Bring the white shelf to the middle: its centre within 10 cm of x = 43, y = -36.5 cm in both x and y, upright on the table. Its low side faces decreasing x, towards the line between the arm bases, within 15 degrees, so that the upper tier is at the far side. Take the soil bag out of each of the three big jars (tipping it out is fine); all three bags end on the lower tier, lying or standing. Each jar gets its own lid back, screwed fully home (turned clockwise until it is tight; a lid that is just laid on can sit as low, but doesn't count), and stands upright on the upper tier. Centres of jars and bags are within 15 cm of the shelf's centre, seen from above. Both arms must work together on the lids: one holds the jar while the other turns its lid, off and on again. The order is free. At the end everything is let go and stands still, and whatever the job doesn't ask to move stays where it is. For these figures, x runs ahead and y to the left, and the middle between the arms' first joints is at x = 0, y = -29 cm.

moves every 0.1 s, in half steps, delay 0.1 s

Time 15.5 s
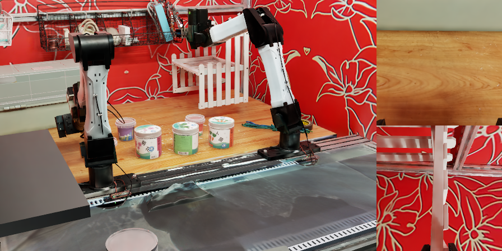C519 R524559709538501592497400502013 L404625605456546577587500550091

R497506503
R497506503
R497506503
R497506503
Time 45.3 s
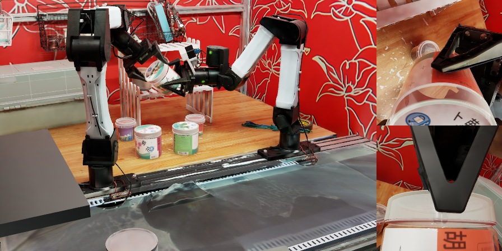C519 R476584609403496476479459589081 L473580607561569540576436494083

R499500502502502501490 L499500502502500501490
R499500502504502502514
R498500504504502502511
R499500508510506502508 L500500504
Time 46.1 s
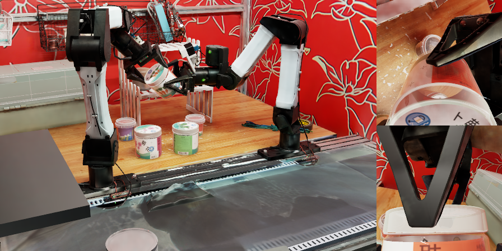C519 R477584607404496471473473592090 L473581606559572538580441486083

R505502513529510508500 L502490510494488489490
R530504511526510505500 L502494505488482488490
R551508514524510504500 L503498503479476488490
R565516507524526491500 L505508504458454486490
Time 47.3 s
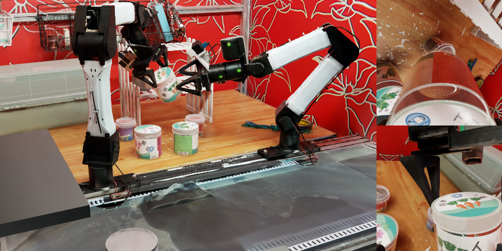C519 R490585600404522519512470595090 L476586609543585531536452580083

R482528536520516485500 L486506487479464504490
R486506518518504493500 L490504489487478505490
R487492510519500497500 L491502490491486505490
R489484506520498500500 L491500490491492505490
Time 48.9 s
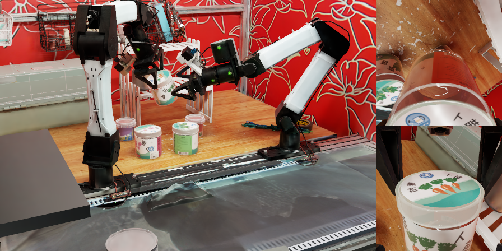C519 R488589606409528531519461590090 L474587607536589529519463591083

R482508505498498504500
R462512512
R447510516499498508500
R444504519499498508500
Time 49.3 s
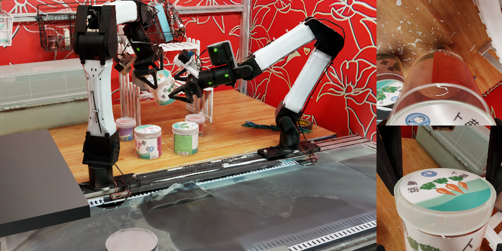C519 R484593607410529531518461590090 L474587607536589529519463591083

R444492517500498511500
R458480510500498511500
R470482504500498509500
R486486502499498506500
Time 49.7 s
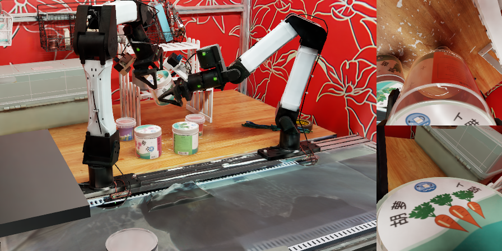C519 R477594610409528531518461590091 L474587607535589529519463591083

R492492503
R497496503
R497496503
R497498503
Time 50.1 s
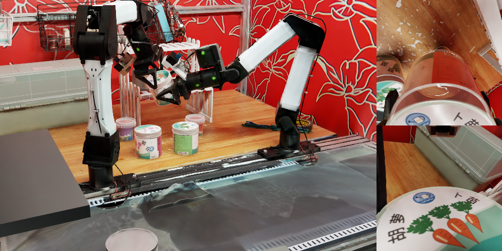C519 R476593610408527530519461590091 L474587608535589529519463591083

hold
hold
hold
hold
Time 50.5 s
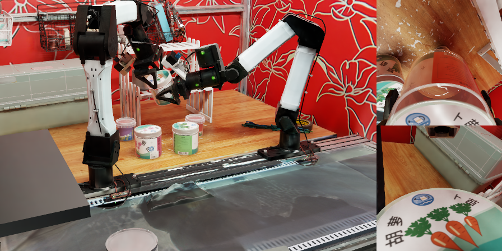C519 R475593610408526530519462590091 L474587608535589529519463591083

hold
R500500500500500500479
R500500500500500500479
R501500498500500500488
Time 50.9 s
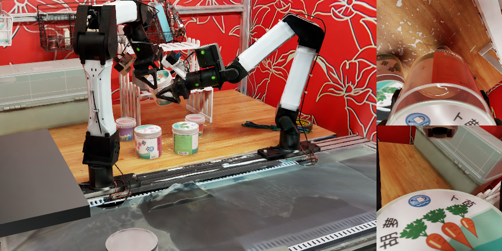C519 R475593610408526530519462590082 L474587607535589529519463591083

R501500498500500500489
R501500498500500500489
L500500500500500500514
L500500500500500500508
L500500500500500500507
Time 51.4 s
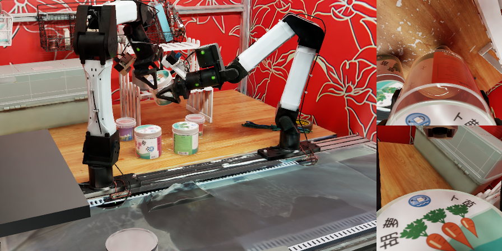C519 R475593610408526530519462590081 L474587608536589529519463591087

hold
L499504497
L499502497
L493496495
L487490494
L468466484
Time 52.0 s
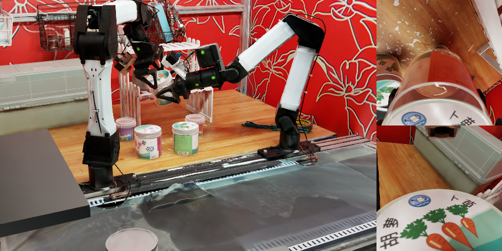C519 R475593610408526530519462590081 L474586608536589529519462591090

L449446471
R505484524498512504490 L440438454
R509466548498522505490 L440442432
R519434587497542512490 L461460426495504502500
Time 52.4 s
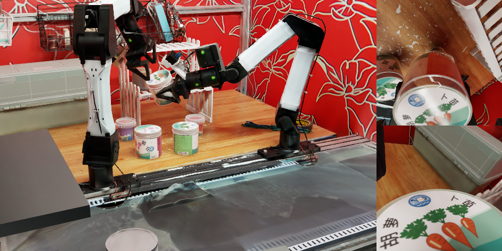C519 R475592611409526531520462590081 L468579607536588531517461591090

R527404621496560518490 L476472435495506502500
R542384639497570523490 L500492441498524510500
R553380642496576524490 L512508442499542517500
R562388643495580526490 L527522424504574530500
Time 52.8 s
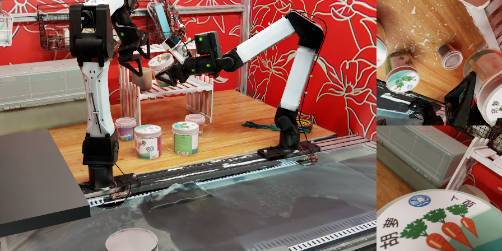C519 R477579628418518554546465581081 L464575599536589529523462590090

R564394642494584528490 L535532406508600541500
R559406644493590532490 L531548400510618546500
R553420648492596534490 L522556405511624549500
R547442652493602536490 L515568421513628550500
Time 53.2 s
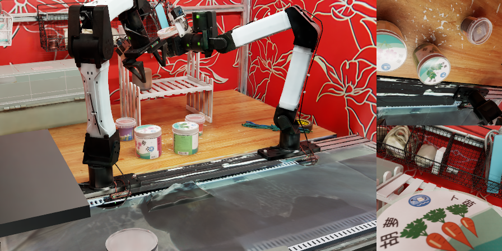C519 R484558651444506583580477555081 L473579588533593516567465565090

R546454654496604540490 L515574432514632548500
R542476648497584531490 L513584445513634545500
R539490640498562523490 L513590455513634541500
R533504624498536514490 L516600470510632537500
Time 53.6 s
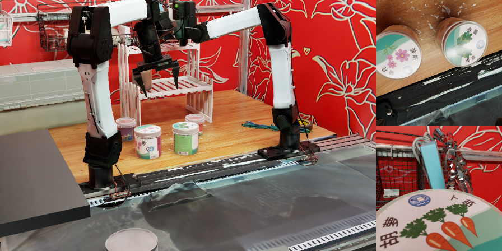C519 R486550676486501599599493514081 L479590577519598502598481506090

R521510612499520508490 L519608478508630536500
R508526576497508503490 L525600502507604529500
R496536549 L529588524506580520500
R490532522 L527562538508548512500
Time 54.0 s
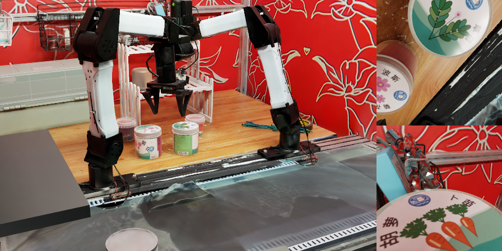C519 R492550693501500600600498499081 L485606573504600496585494448090

R489522510 L521546538508528508500
R491512505 L510524522506514507500
R492512503 L501510512505508504500
R492512503 L496502505503504503500
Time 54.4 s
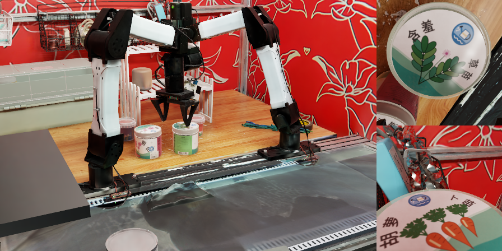C519 R491552694500501600600498500081 L489613578502600498577497436090

R492510503 L495500502
R494510504 L493500501
R495508502 L494500499
R497504501 L494500499
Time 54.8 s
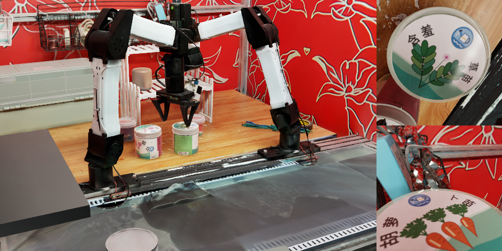C519 R490554695499501600600498501081 L489613579502600498576498435090

L495500498
L495500498
L497500497
L497500497
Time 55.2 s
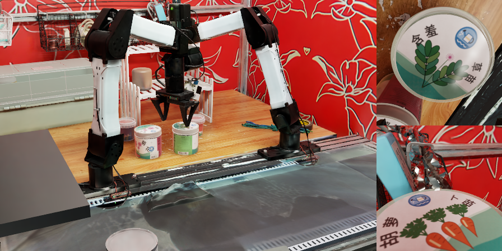C519 R490554695499501600600498501081 L488613579501600499576499435090

L497500497
L497500497
L497500497
hold
hold
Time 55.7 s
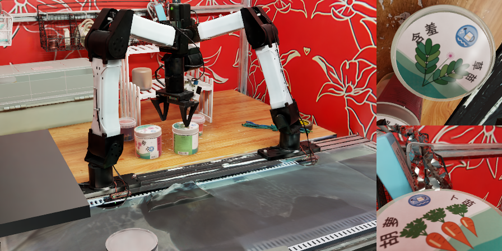C519 R490554695499502600600498501081 L488613579500600499576499435090

hold
R500506500 L505506504
R501514498 L511512509
R501524498 L523522523
R501534498 L534532537
R501536498 L544534548
R501532498 L547532551
R501522498 L540524544506500496500
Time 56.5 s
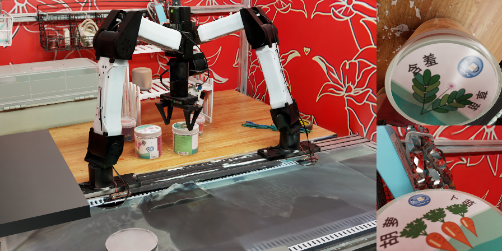C519 R490557695499502600600498501081 L492618583498600496576499435090

R502518501 L532518536506500496500
R502518501 L523510523
R502518501 L516506518
R500518500 L511504514
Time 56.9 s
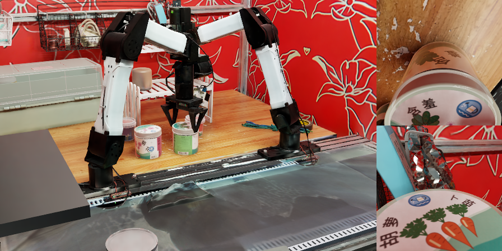C519 R490557695499501600600498501081 L495621586499600498576499435090

R501520498 L510504511
R500516500 L510504511
R500512500 L510504511
R500512500 L507504510
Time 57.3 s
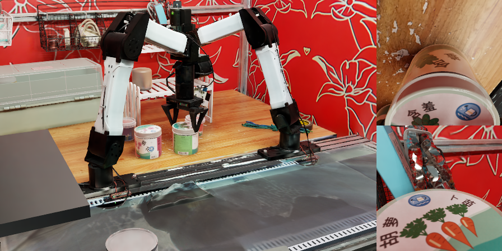C519 R490557695499500600600500501081 L496621587499600498576499435090

R500512500 L504502506
R500512500495500496490
R500512500496500494490
R500512500496500494490
